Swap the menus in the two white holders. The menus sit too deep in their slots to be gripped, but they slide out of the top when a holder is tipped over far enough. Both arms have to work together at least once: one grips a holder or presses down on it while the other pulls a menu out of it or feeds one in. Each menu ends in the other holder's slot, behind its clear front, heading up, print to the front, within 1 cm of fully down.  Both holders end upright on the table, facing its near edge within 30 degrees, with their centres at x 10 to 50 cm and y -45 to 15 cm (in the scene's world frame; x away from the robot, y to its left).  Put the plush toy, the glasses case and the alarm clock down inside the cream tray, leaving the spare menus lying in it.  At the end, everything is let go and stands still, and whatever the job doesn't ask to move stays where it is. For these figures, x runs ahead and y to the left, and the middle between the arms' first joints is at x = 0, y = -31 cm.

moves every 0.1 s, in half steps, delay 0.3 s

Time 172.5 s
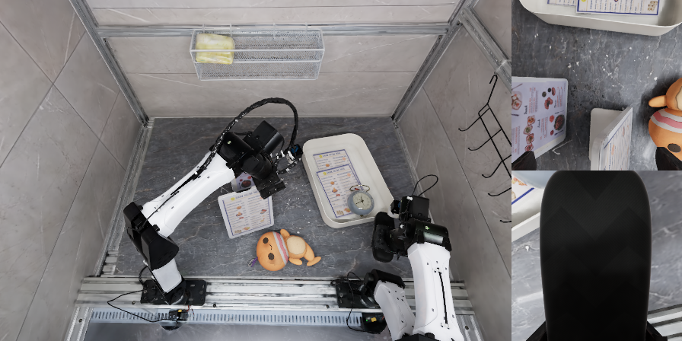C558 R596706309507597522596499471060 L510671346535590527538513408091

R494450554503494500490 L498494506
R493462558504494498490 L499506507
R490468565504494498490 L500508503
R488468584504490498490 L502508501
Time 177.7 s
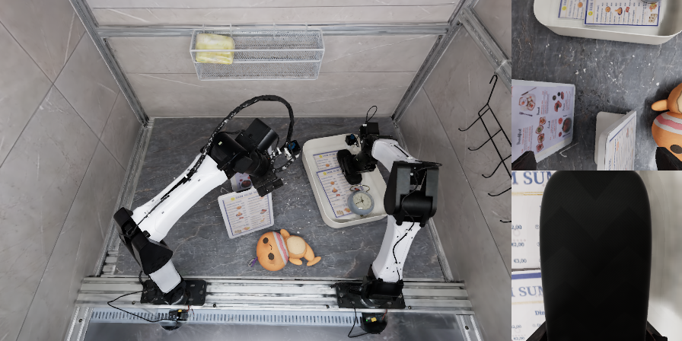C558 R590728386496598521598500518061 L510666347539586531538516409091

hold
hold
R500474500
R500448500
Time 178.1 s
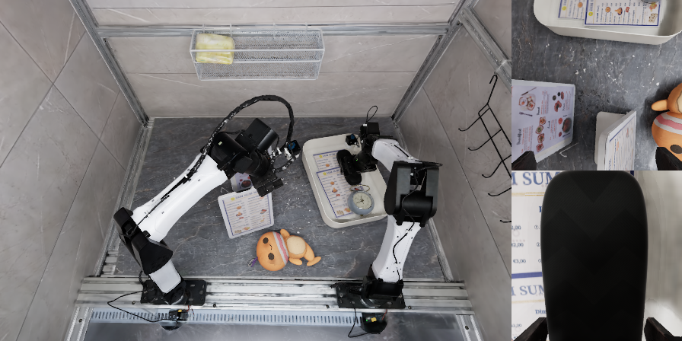C558 R591728386496598521598500518074 L510666347539586531538516409091

R489408489500496500500
R476380476502492501500
R460384451503482502500
R448392437508474503500
R435414424508468506500
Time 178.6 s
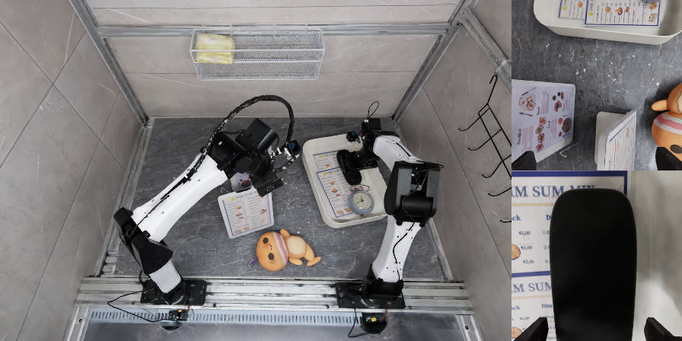C558 R591723387496598521598500519074 L510666347539586531538516409091

R447450438504474505500
R449472435502472507518
R449480432505470506518
R444478426508466506510
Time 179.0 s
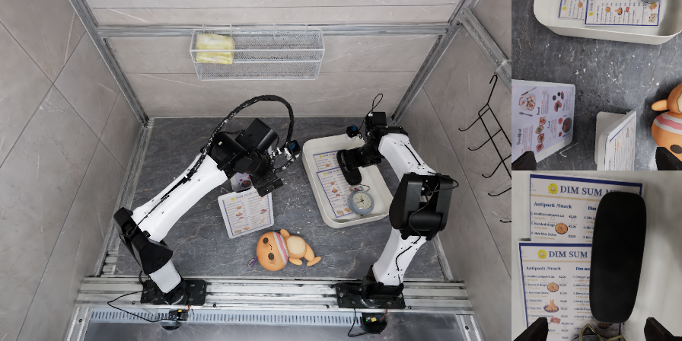C558 R585708380492597525596501529074 L510666347539586531538516409091

R438466429514462508500
R438464434518460509500
R444472436515462509500
R443478433514460508500
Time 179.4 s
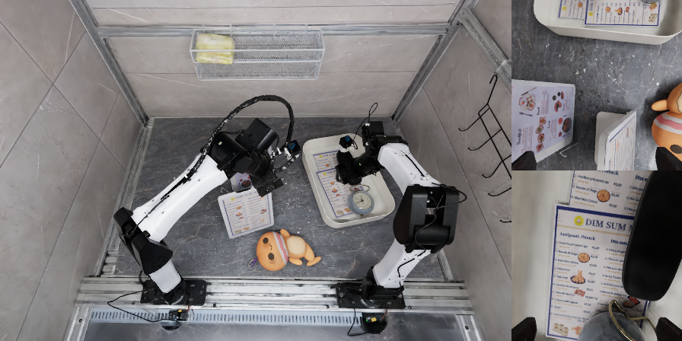C558 R579708368486597521591504541091 L510666347539586531538516409091

R442480432514458511500
R445484434513462510500
R446482430513460510500
R444482426514458511500
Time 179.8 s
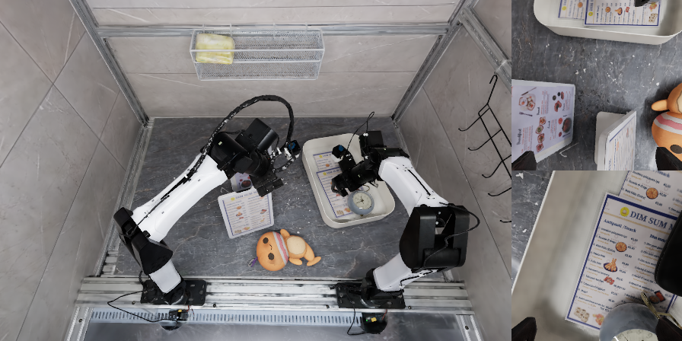C558 R572706358478595523582505557091 L510666347539586531538516409091

R449484432511462511500
R448484427511462511500
R448486424510460513500
R454492426509462512500
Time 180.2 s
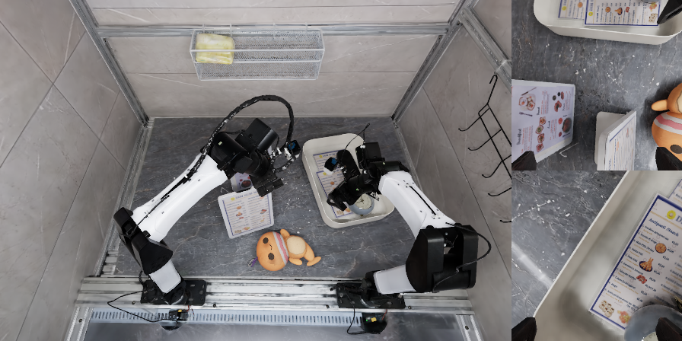C558 R565705347470593522570506571091 L510666347539586531538516409091

R452492422509460512500
R451496416509458512500
R456498420506462512500
R457498418506462512500
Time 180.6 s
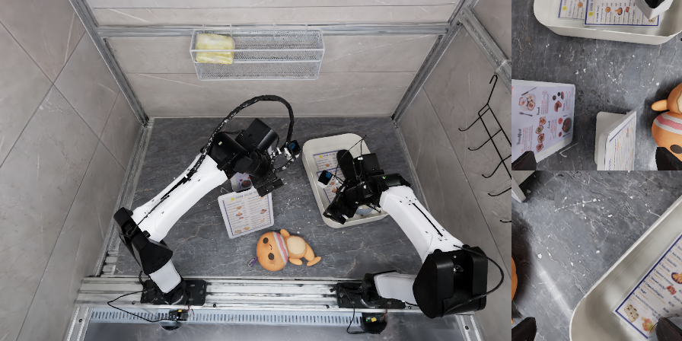C558 R559704338461590521556505583091 L510666347539586531538516409091

R457500416506460512500
R459504420504464511500
R463504423501466511500
R469504433501470511500
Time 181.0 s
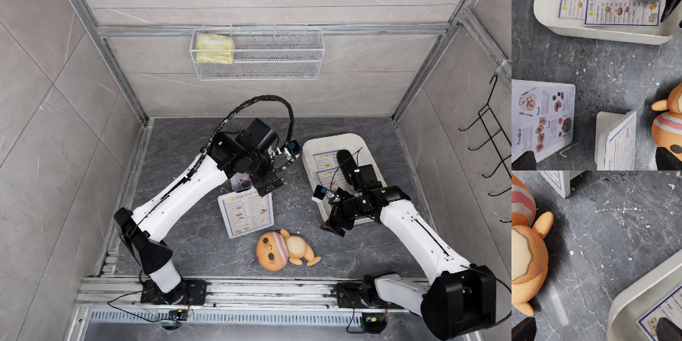C558 R553704327454587516539503592091 L510666347539586531538516409091

R471506437501472508500
R474504442501474508500
R478502450501480508500
R482502458499484507500
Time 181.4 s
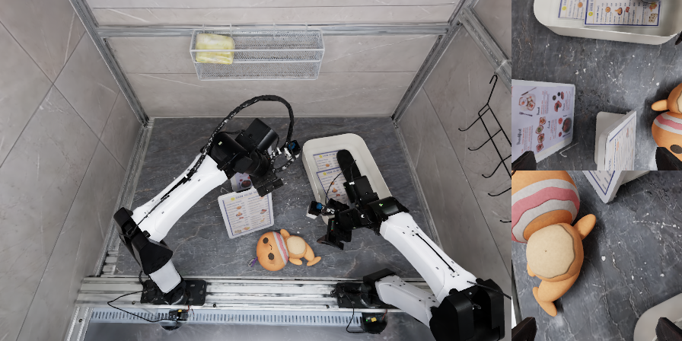C558 R548705318449585510524503597091 L510666347539586531538516409091

R485502463499486507500
R486502466501486506500
R487502467501486506500
R485500468501486506500
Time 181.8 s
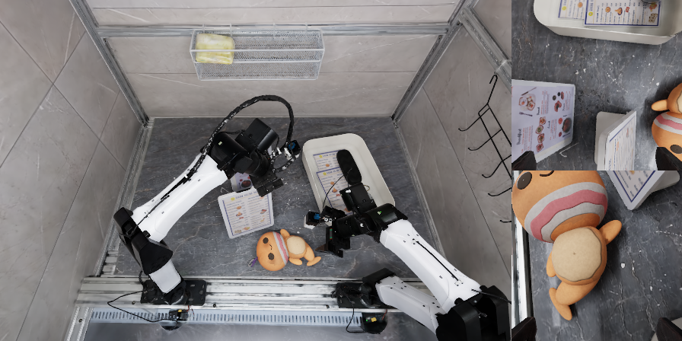C558 R545706312446584506515502599091 L510666347539586531538516409091

R488500470501488506500
R490500474501492506500
R493500479501494506500
R494498485501496506500
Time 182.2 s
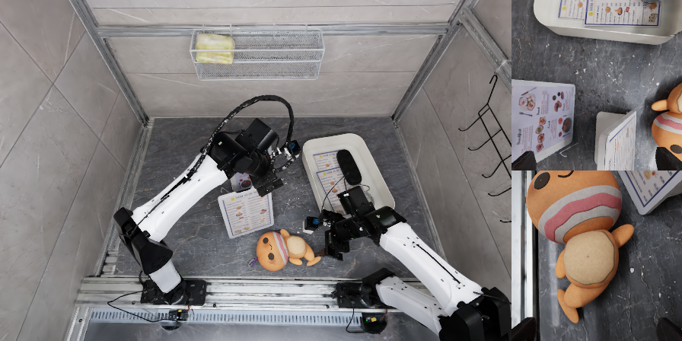C558 R544706310445583504510502600091 L510666347539586531538516409091

R493498487499496504500
R495498486
R495500486
R497500488
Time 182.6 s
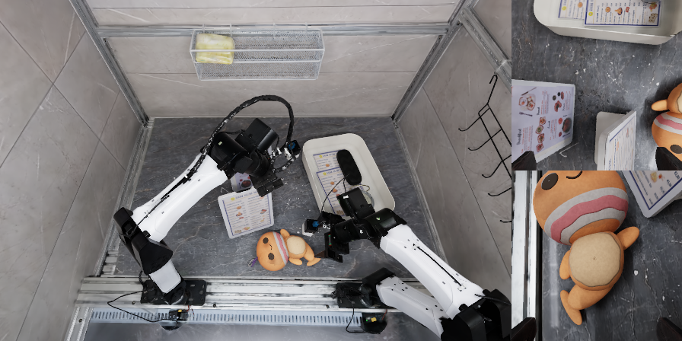C558 R543706308444583503508501600091 L510666347539586531538516409091

R497500490
R498500496
hold
hold
hold
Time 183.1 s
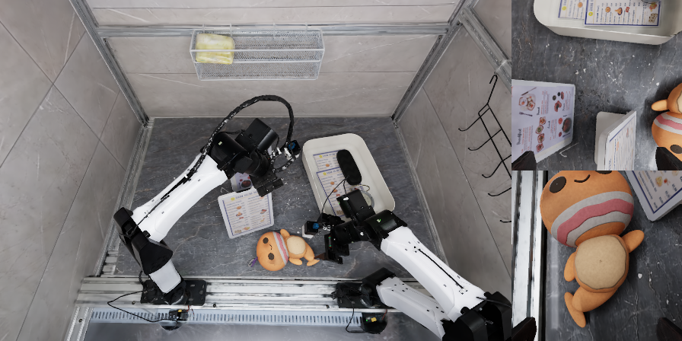C558 R543706307443582503507502600091 L510666347539586531538516409091

R487508507500496500500
R471514515500494500500
R465528516
R465534516
R463550515
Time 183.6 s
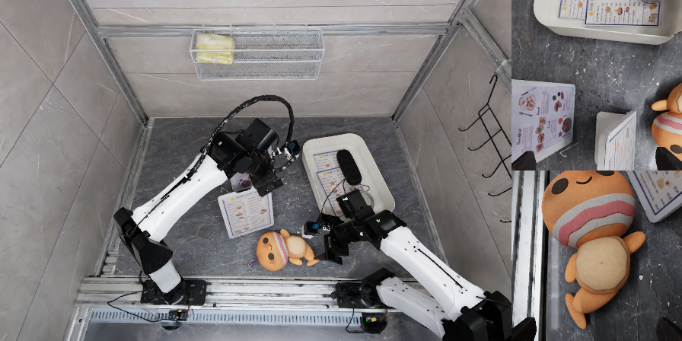C558 R542707307443582501505502600091 L510666347539586531538516409091

R458562518504506501500
R464554523506508499500
R467544530510508500500
R466536534512510501500
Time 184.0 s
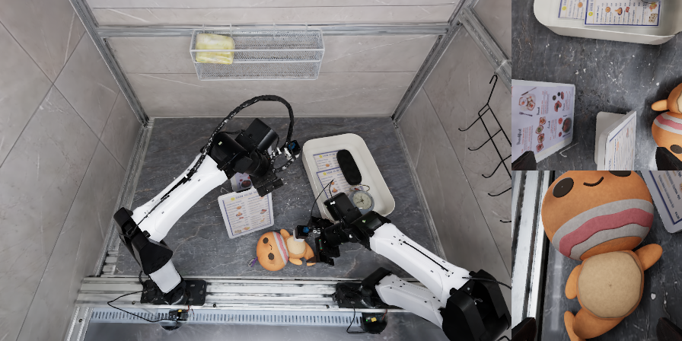C558 R537712306443582497500504600091 L510666347539586531538516409091

R472532529510508500500
R480528525507508501500
R489512524507508501500
R493504522507508501500
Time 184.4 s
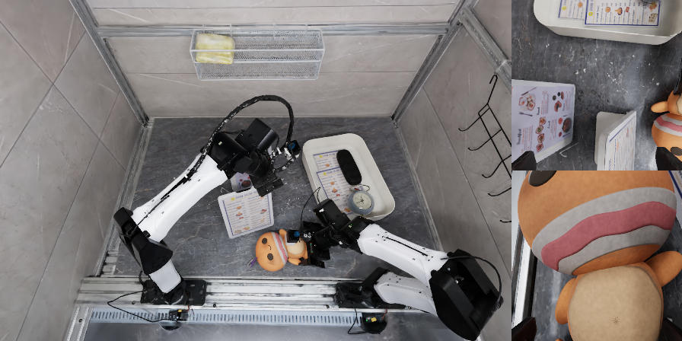C558 R532722306443582496499505600092 L510666347539586531538516409091

R496502518507506498500
R501504516505506496500
R502504514505506496500
R503506512505506496460
